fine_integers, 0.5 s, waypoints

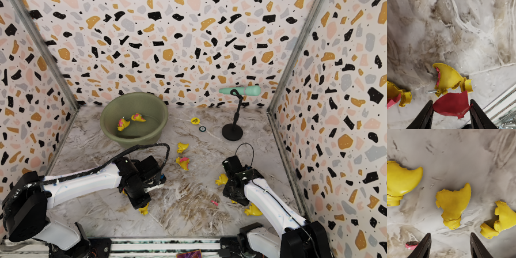R 177 -281 56, 20 -13 -97, -50 -87 1, 48. L 156 105 71, 1 -2 -100, -84 -55 1, 44. Camera -161 -72 876, 65 -4 -76, -2 -100 3
17670,-28084,5588,29452,-7875,3454,4767,15558,10470,7061,27502,-14857,251,4395

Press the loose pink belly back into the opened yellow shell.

18085,-27960,3998,29973,-6875,3796,4840,15668,10347,6975,28193,-13057,856,0
